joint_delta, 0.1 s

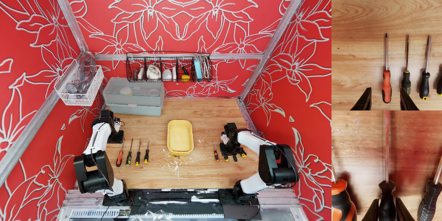R joints 4 88 47 -48 0 2, 235 -298 20, 1 -1 -100, 1 -100 1, 22. L joints 14 84 65 -60 3 13, 281 363 114, 17 0 -99, -1 -100 0, 40. Camera -142 77 892, 65 0 -76, -1 -100 0

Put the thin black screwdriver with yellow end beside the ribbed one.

R500496496501495497478
